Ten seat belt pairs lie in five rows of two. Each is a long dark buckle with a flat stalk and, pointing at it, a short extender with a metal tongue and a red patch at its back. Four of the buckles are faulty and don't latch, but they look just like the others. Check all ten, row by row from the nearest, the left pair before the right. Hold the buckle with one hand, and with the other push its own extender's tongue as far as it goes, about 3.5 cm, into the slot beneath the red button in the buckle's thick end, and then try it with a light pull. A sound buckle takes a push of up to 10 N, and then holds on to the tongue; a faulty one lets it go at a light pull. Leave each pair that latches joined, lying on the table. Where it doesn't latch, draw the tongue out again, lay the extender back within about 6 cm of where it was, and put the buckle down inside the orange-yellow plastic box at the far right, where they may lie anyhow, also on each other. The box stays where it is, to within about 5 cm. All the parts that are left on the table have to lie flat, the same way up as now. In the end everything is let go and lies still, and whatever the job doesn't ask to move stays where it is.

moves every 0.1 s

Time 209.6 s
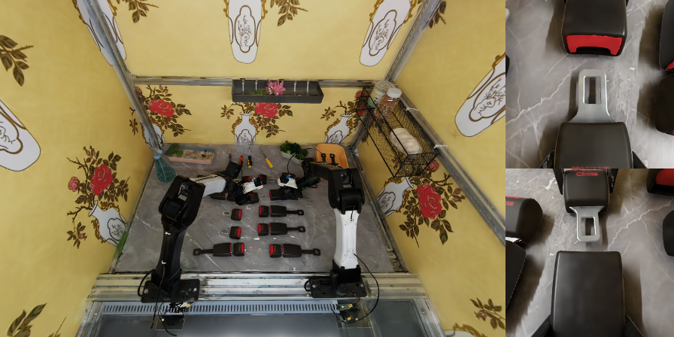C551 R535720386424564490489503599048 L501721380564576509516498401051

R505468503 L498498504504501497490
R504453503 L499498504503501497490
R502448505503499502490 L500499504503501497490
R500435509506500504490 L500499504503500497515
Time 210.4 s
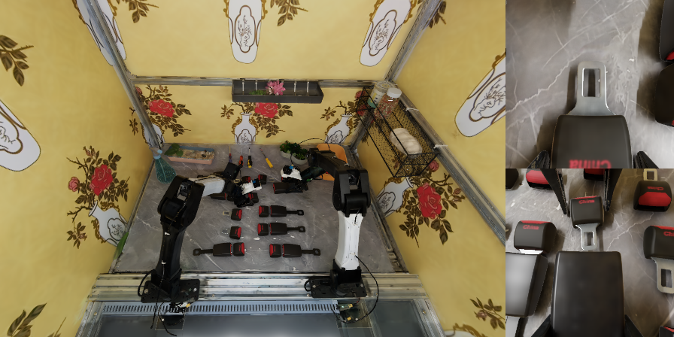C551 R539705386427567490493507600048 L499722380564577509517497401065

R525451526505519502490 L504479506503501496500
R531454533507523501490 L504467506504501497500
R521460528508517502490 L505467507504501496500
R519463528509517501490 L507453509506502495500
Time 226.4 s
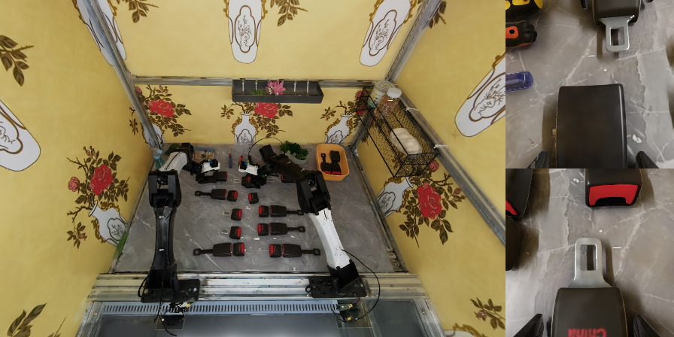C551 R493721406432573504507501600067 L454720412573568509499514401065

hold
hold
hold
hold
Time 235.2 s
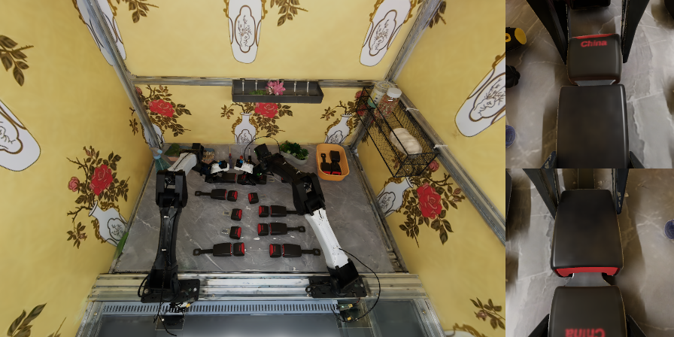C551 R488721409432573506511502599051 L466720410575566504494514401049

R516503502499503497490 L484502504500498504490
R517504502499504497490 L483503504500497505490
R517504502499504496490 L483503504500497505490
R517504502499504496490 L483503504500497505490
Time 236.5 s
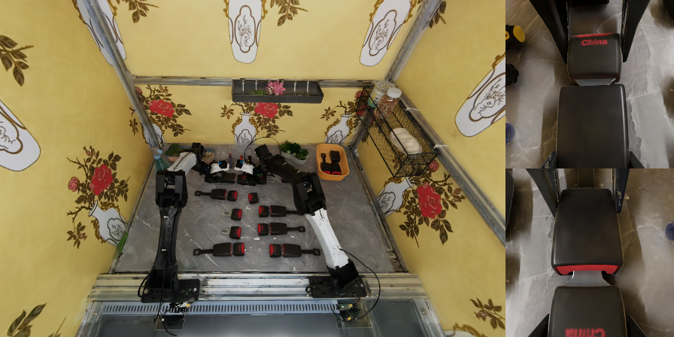C551 R487721409431572507511501599051 L465719410574567504494512401049

R513502502498503496490 L491504504
R512502502498502496490 L491503505501499502490
R512502502498502496490 L491503505501499502490
R512502503498502496490 L491503505501499502490
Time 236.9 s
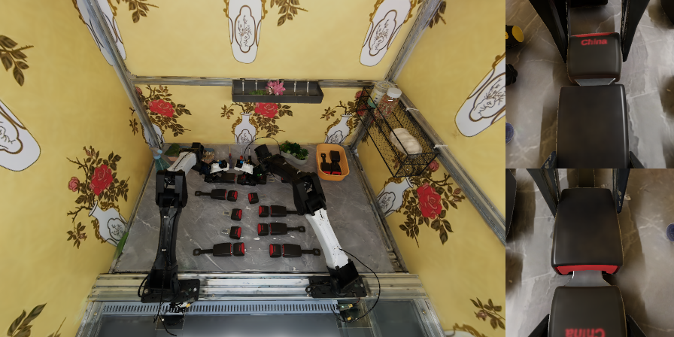C551 R487721409431572506511501599051 L465719410574567503494512401049

R512504503499503496490 L492505505
R512505503499503496490 L492506505
R512505503499503496490 L492506506502498502490
R512505503499503497490 L492506505
R512505503499503496490 L492506505
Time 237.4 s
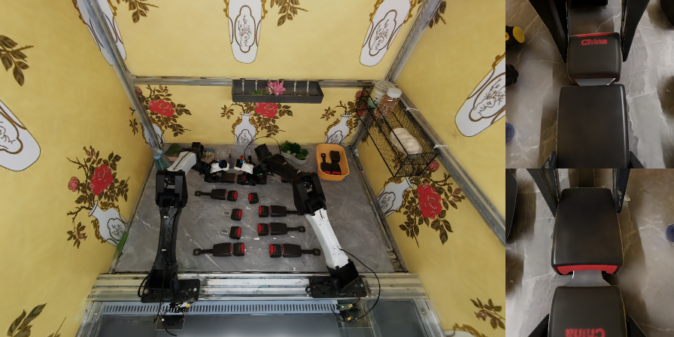C551 R487720409431572506511502599051 L465719410574567503494511401049

R512505503499502496490 L493506504
R510504502499502497490 L495505503501499501490
R507504502499501497490 L498505503
R503503501500500497515 L502504501501501500515
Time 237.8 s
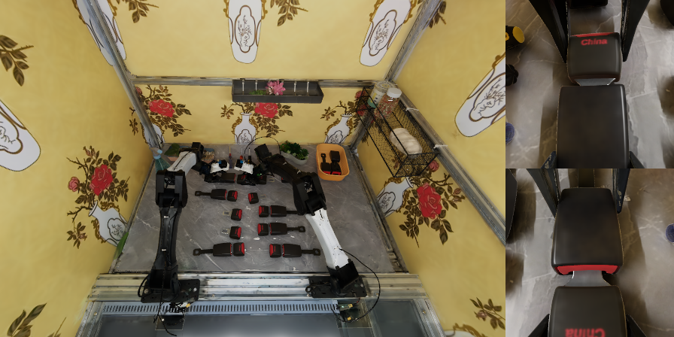C551 R487721408432573506511502599052 L465719410573568503494512401050

R498502500501499498515 L506504500501501500515
R497500500501499499513 L506502500501501500512
R488495500503497502500 L516498496500503498500
R482482497504497504500 L524484493500505497500
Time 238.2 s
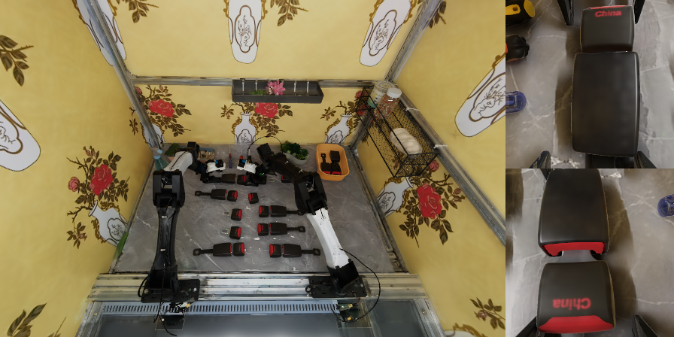C551 R492722410435576507515503599065 L459720412571570507497513401062

R481469497505497505500 L526471493500505496500
R483453497507498507500 L529454493500505496500
R484439498508498509500 L532443492500505496500
R497442499509497510500 L542450489499503497510
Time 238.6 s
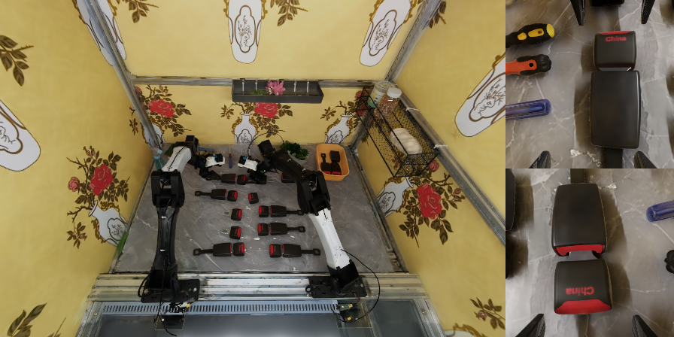C551 R494712409436576510517501599065 L459708414570570510497517402065

R509452501508495510500 L552463485497502498510
R512470499505494509500 L553480483495502498505
R515483499504492509500 L555494484494501498500
R515489495504490509500 L553503487494500499500
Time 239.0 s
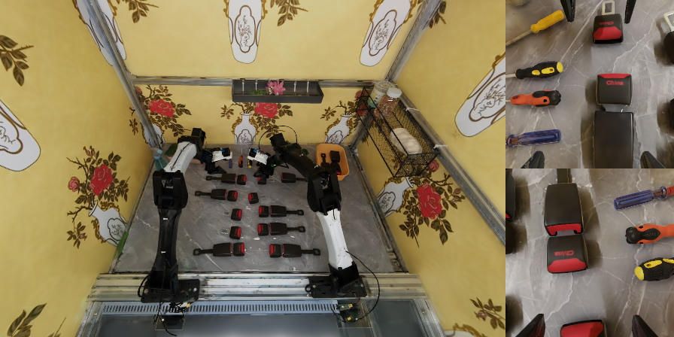C551 R505705412436575515521499598065 L468699413569571511498518402072

R516487492504488509500 L554504489495499500500
R505482494506488510500 L547501491
R506479496507488511500 L549498491499500499500
R508481495507488511500 L550497491499500499500
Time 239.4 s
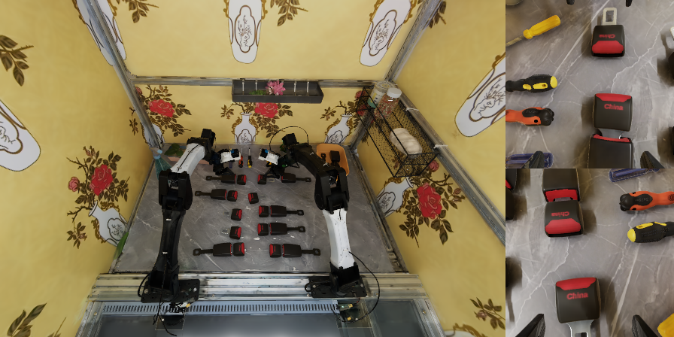C551 R518705411435575512520501598065 L477701412566574512501515401072

R514483495506487511500 L554497491500499499500
R506485496506488510500 L549498491
R509485497506489510500 L550499490500500498500
R510485497507488510500 L550499491500500499500
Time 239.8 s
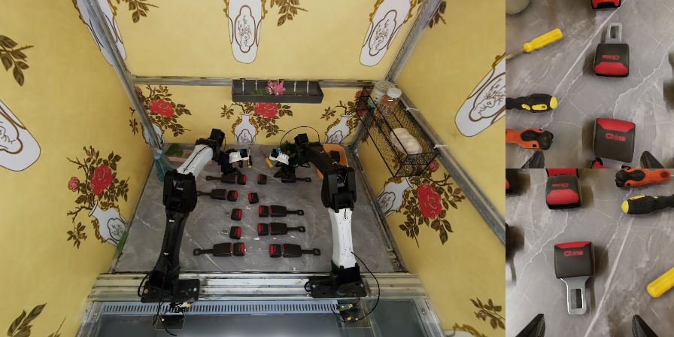C551 R530705411434574510517502598065 L486701412564576515504516401072

R514485497507488511500 L554500490499500499500
R506485498507489511500 L548499490
R509486501507489511500 L551499490500501498500
R507487502507489510500 L549503492500500499500
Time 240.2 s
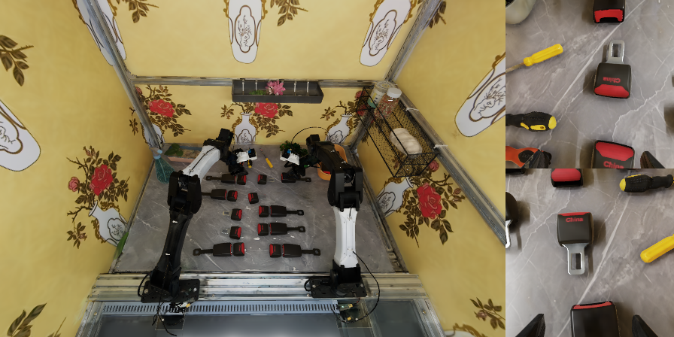C551 R542704410432573509515501599065 L494700411561577517507516402072

R506489503507489510500 L548507492
R503498501505490510500 L547507492500501499500
R497505500502491510500 L542512491
R493508500502491509500 L538519490497502499500
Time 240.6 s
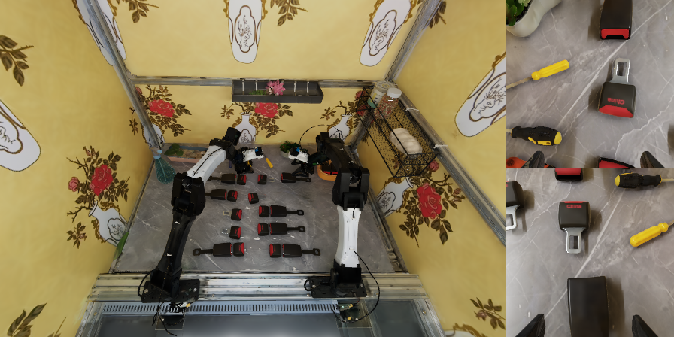C551 R550701410431572509512499599065 L500696412560577522510520402072

R490506502503491509500 L535521490496502499500
R489503502503492509500 L535521490496503499500
R488503504503493509500 L535523488496503499500
R488504504503493509500 L535524486496504499500
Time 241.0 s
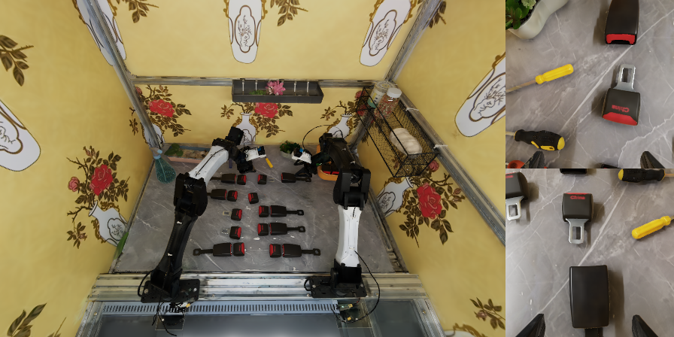C551 R553701410430571507509499600065 L503696413559578524512521403072

R488505504503493509500 L534524485495504499500
R487505504503494509500 L534524486496504498500
R485504504503494509500 L532524487496504498500
R483504504503495509500 L531523487496505498500
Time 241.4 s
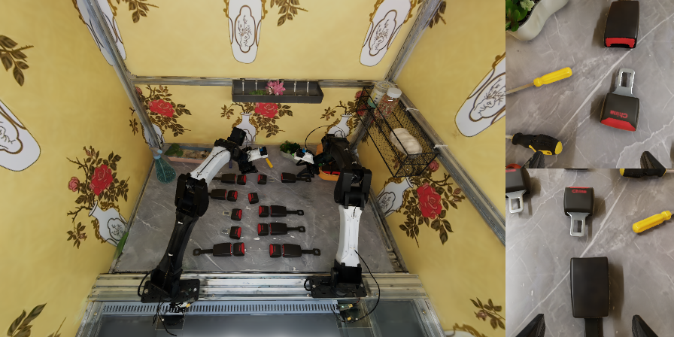C551 R556702410430571507508499600065 L504696412558578524513521403072

R481504505503495509500 L530524487496505498500
R480504505503495509500 L530524487496505498500
R480504505503495509500 L529523487496505498500
R480504506503495509500 L529522487496506498500
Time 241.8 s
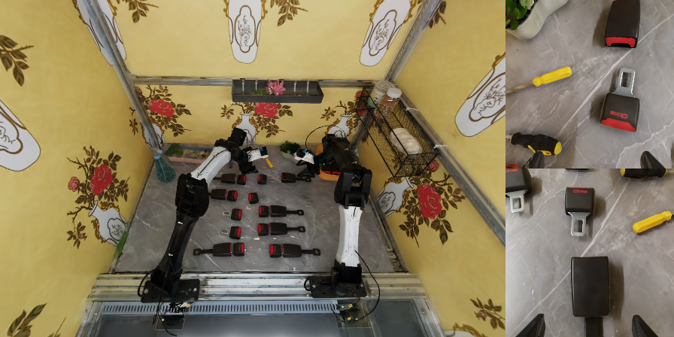C551 R556701409430571506508499600065 L504697412558578524513521403072

R480504506503495509500 L529522487496506498500
R480504506503495509500 L529522486496506498500
R482504504502496508500 L525520486496505498500
R485500503502497506500 L517512490497504498500
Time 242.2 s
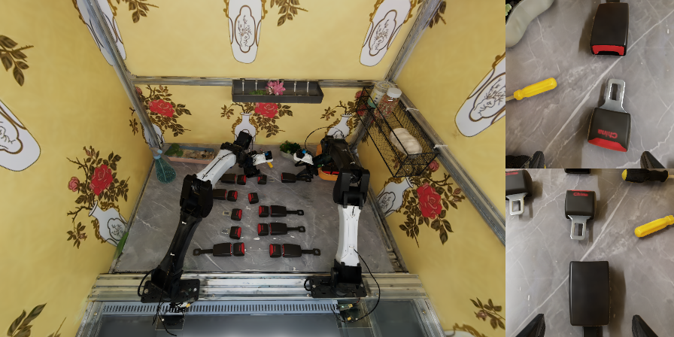C551 R554704410426567505506499600065 L511702409558579520509518402072

R488496504503498504500 L507504496498502498500
R493494504503499502500
R498497503 L497500501
R502499501 L497498502
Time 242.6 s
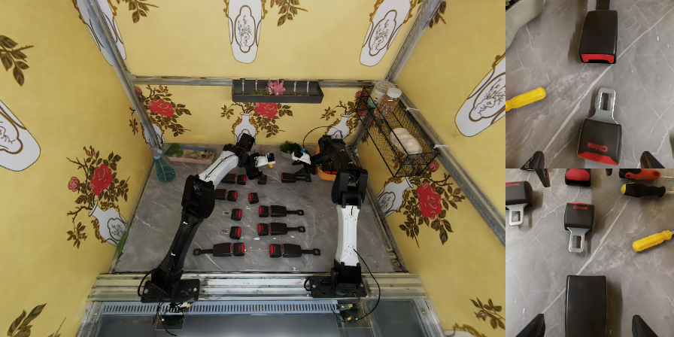C551 R551703411424565505504497600065 L513703408560578518507517402072

R502500500 L497498502
R502500500 L497498502
R502500499 L498498501
R502500499 L499498500
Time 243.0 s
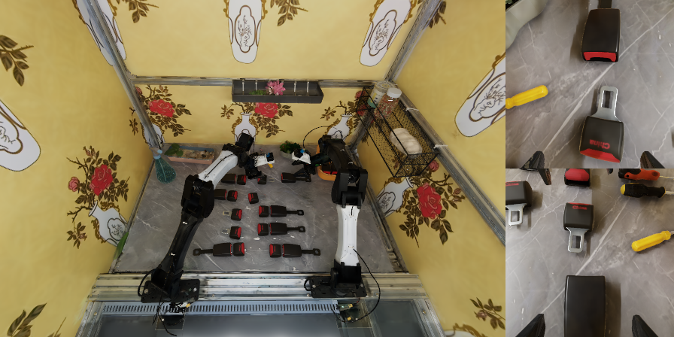C551 R551703411424565505504496600065 L512703408560578518508517402072

L500498500
hold
hold
hold
hold
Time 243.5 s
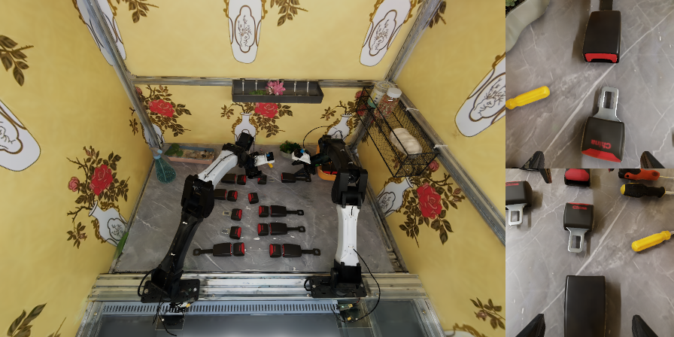C551 R551703411424565505504496600065 L513702409560578518508517402072

hold
hold
hold
R501506499 L500506500
R501511499 L500511500
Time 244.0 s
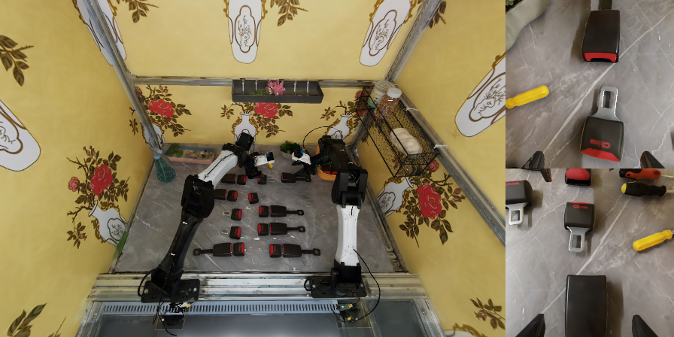C551 R551704411424565505504497600065 L512702408560578518508517402072

R501521499 L501522501
R501525501 L501530501
R501523503 L501528502502500500500
R501520505 L502526502
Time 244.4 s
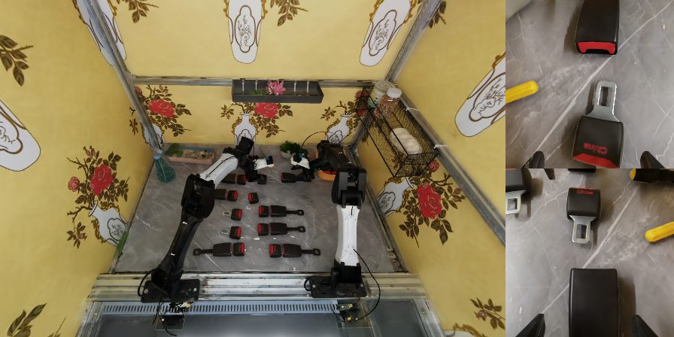C551 R551710410424565504504498600065 L512710408560579517508515402072

R501520505 L502523503
R501521503 L503518504
R501521502 L503516504
R501518502 L502515502
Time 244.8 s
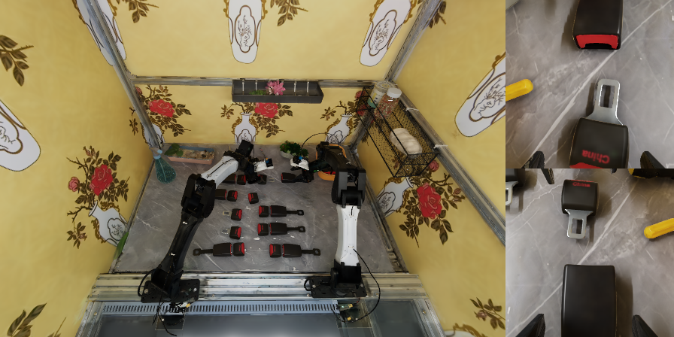C551 R551713410424565506504495600065 L513713409560577519508517402072

R501519500 L501516500
R501520500 L500516499
R501523499 L500517499
R501523499 L500517499
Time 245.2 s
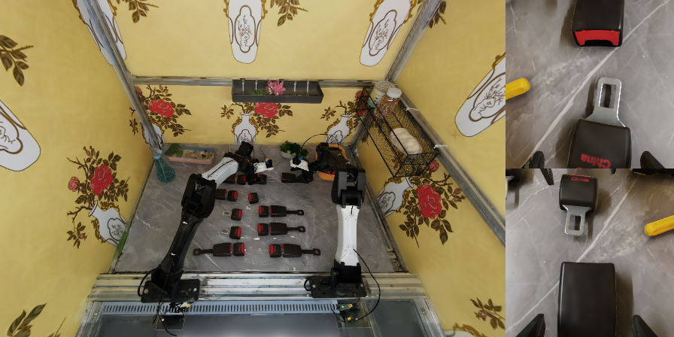C551 R551715411424565506504495600065 L513715409561577519508518402072

R501522499 L500516499
R501519499 L500515499
R501517499 L500512499
R501515498 L500511499
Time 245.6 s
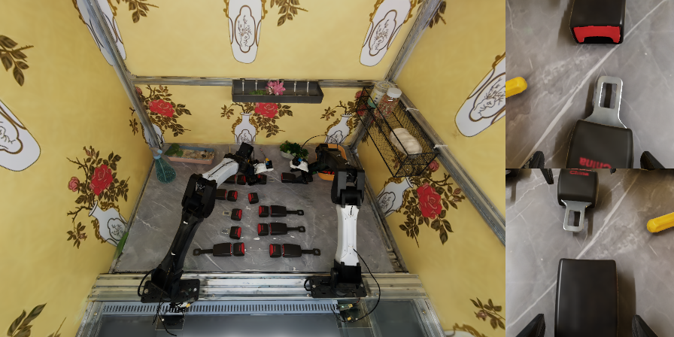C551 R551716411424565506504494600065 L513716409561577519508518402072

R501515498 L500510499
R501514498 L500510499
R500514498 L500510498
R500512498 L500507498
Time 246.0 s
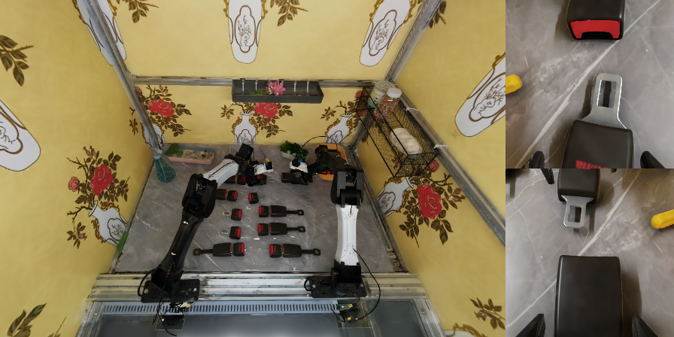C551 R551719411424565505504496600065 L513719409560578519508517402072

R501507499 L500503499
R500502500
hold
hold
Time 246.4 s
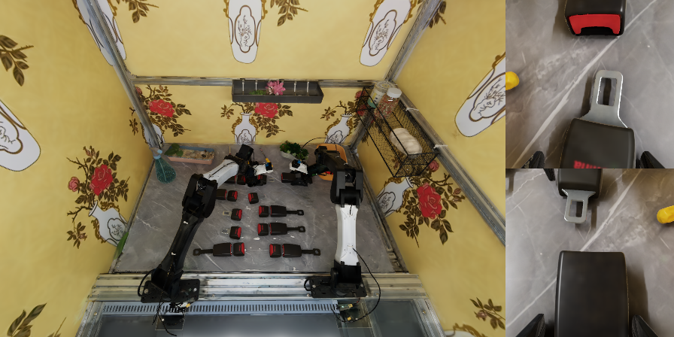C551 R551720410424565505504497600065 L512719409560578519508518402072

hold
hold
R500499500500500500464 L500498500500500500460
R500499500500500500464 L500498500500500500460
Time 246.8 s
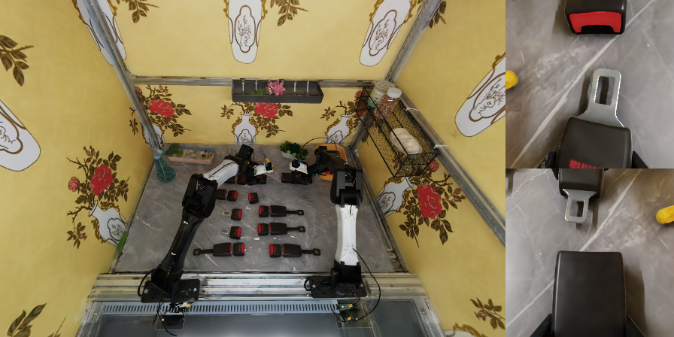C551 R551720410424565505504497600049 L512720409560578519508518402053

R500499500500500500481 L500498501500500500477
R500499499500500500483 L500498500500500500478
R500499499500500500483 L500498500500500499478
R500499499500500500483 L500498500500500499478
R497495499500498500490 L501494499500498500490
R494492499500497500490 L502490498
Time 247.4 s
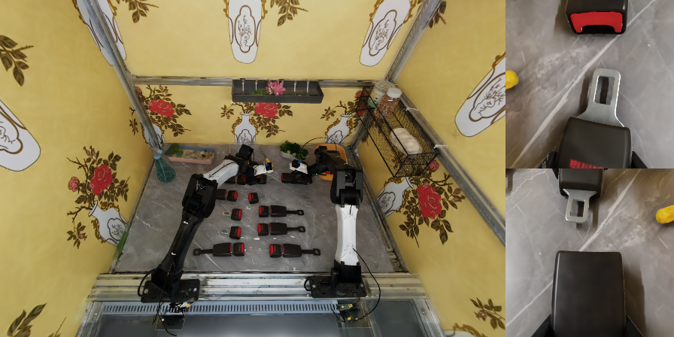C551 R551720410425566505504497600048 L512719409560578519509517402052

R489491498500493500490 L502489496500495500490
R486490498500491501490 L502489495500493500490
R482490498500490501490 L503488494501492500490
R483493495500492502490 L503492494500494500490
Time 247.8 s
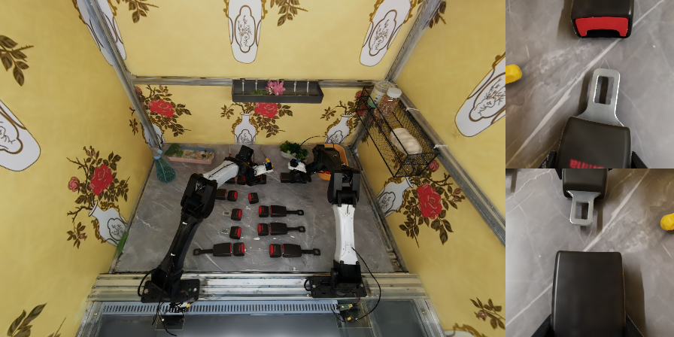C551 R549720411426567500497497600048 L512719409558578523515518403052

R486496494500494502490 L504495494500496500490
R490498495500496503490 L504497495
R493497498500497502490 L504498495
R493497498500498502490 L504498494
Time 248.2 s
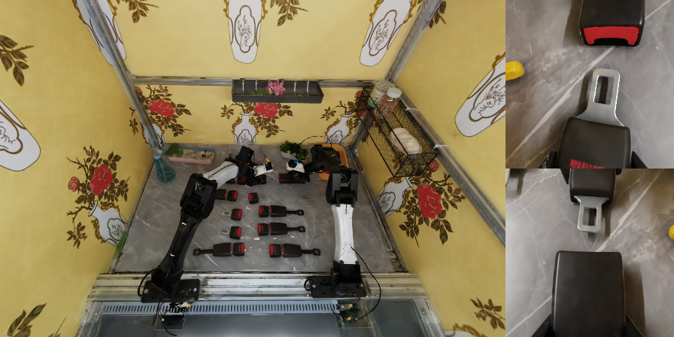C551 R548720410426567498495497600048 L512719408558578524517518403052

R493497498499498502490 L504498494500499500517
R494497498500498502490 L504498494500499500517
R493497498500498502490 L505499495499500500514
R493497498500498502490 L504494498499501498500
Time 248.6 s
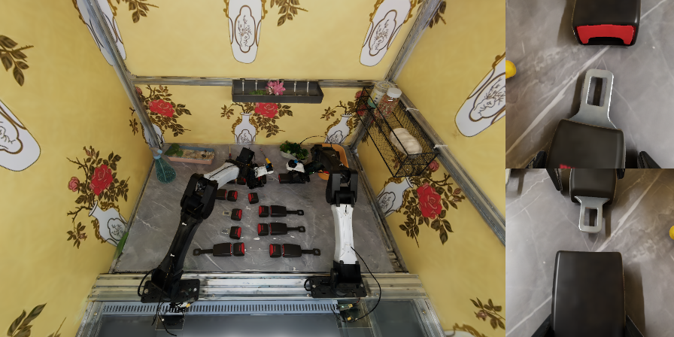C551 R548720410426567498494497600048 L513721407558578524518517403067

R494497498 L502496498493503495500
R494497498 L500498498487505491500
R495497499 L502499498487506490500
R497497500 L498505496487505491500
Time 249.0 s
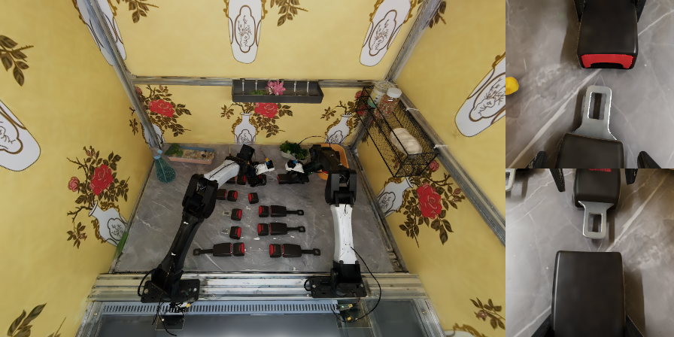C551 R546720410425566496492497600048 L514718408563576517515510402067

R499497501 L495509493489504495500
R501497502 L498506494493503496500
R501497502 L500502496496503497500
R501497502 L500500498498502497500
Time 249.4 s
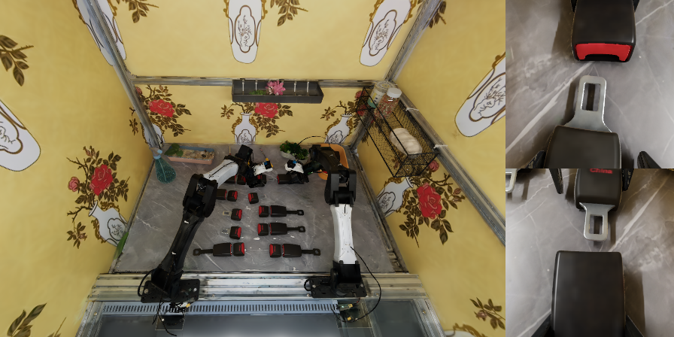C551 R546720409425566496492498600048 L513720407565575512514504401067

R501497502 L500500498498502497500
R501497502 L500500498498502498500
R501497502
R501498502
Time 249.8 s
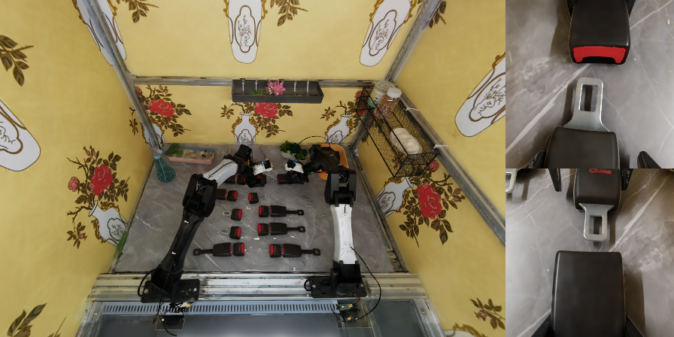C551 R546720409425566496492498600048 L514720406566574510513502401067

R500498501 L500502499
R500498501
L500502499
L500502500
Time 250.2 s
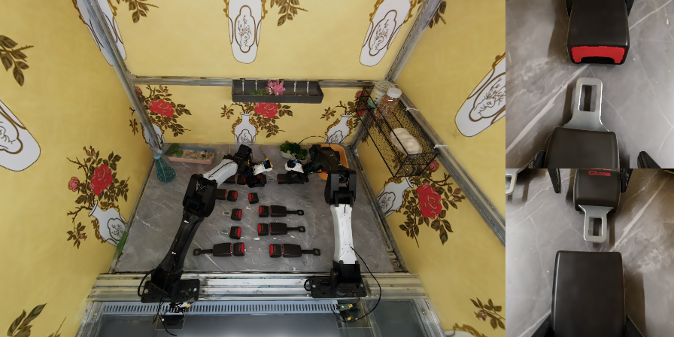C551 R546720410425566496492498600048 L514720406567574510512502401067

hold
L500502499500500500462
L500501500500500500462
L500501499500500500480
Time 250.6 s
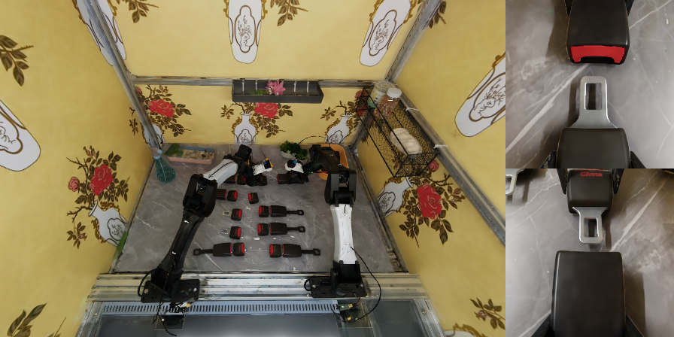C551 R546720410425566496492498600048 L514720406567574509512501401050

L500501500500500500481
L500501500500500500481
R500498500 L500497500
R500497500 L501494500
R500497500 L501494500
R500497500 L503492500
R501497500 L505490501501499500490
R501498500 L505493502
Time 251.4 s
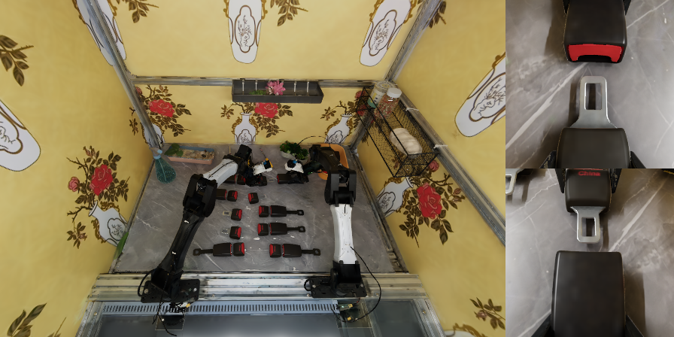C551 R546720410425566496492497600048 L513720406566574508512500401050

R501499500 L503497504
L503497504
L503497504
L503497504
L503497504
L503497504
L503497504
L503497504
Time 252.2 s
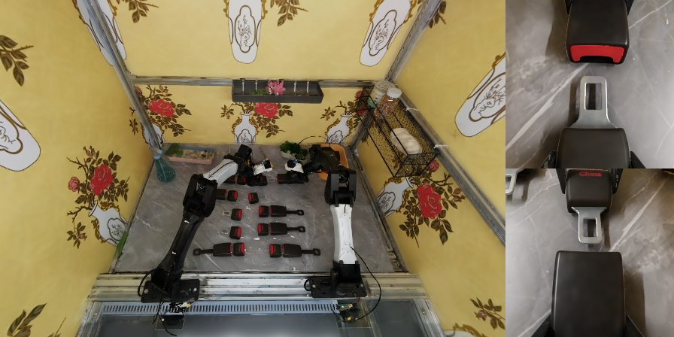C551 R546720410425566496492497600048 L514720406566574509513501401050

L502497503
L501497502
L501497502
L500497501
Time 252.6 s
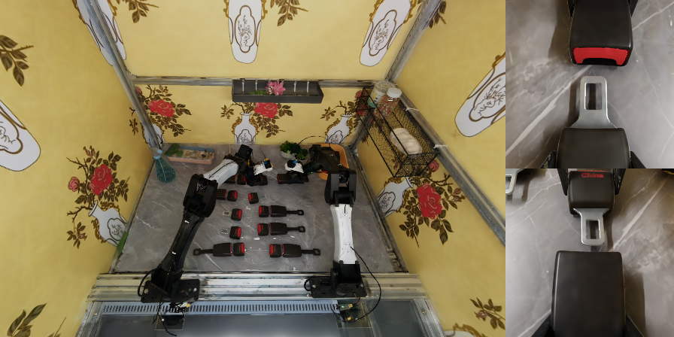C551 R546720410425566496492497600048 L514720407566574510514501401050

L500497500
L500497500
L500497500
L500497500
L500497500
L500498500
L500498500
L500498500
L500498500
R498500500 L500498500
R497501501 L500498500
R496501502500499500490 L500498500
R494502503500498500490 L500498500
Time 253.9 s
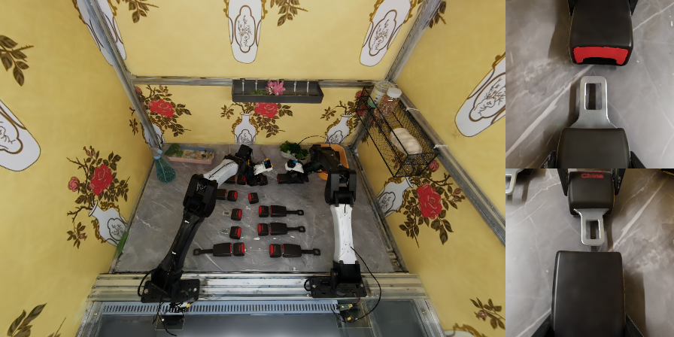C551 R546720410425566496492497600048 L514720407566574510514502401050

R493502503 L500498500
R493509501498497500490 L500498500
R491516497496497500490 L500498500
R489518496495497500490 L500498500
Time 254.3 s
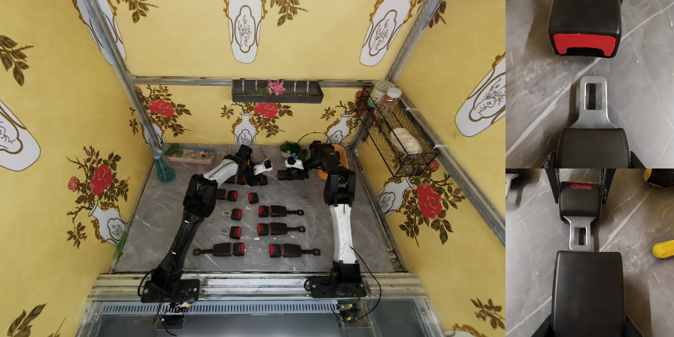C551 R545716413425566498491493599048 L514720407566574510514502401050

R486517494495497500490 L500498500
R484514494496498500490 L500498500
R482512494496498502490 L500498500
R482511494496499503490 L501498500
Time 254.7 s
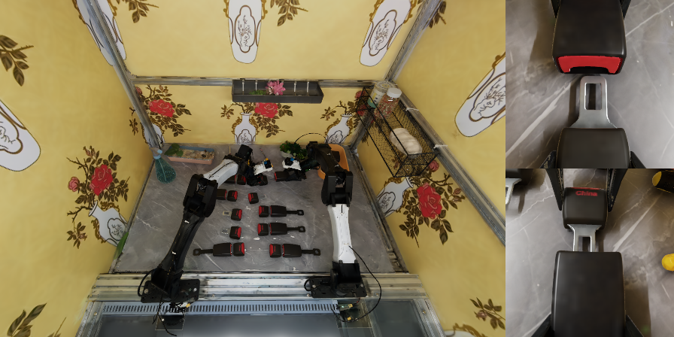C551 R542717412425565495488494599048 L514720407566574510514502401050

R481509494496499504490 L507494499501501497490
R482508494496499504490 L512492499502502496490
R486507496497500504490 L513491499502502495490
R487507496497500503490 L516490499502502495490
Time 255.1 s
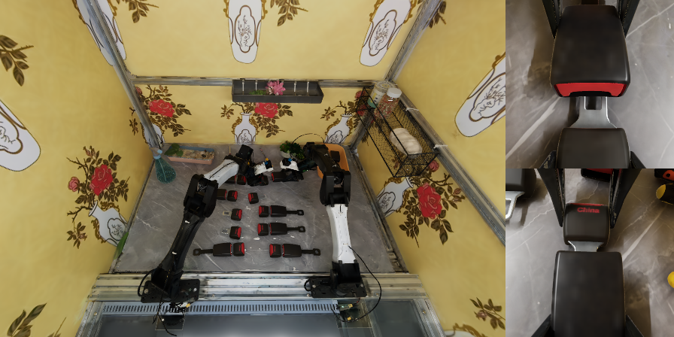C551 R538717411423563493487495599048 L515720407567574510513502401050

R490507497497500502490 L517490501502502495490
R490506497 L518489502502502494490
R491505498 L518489502502502494490
R490506497 L520488503503502494490
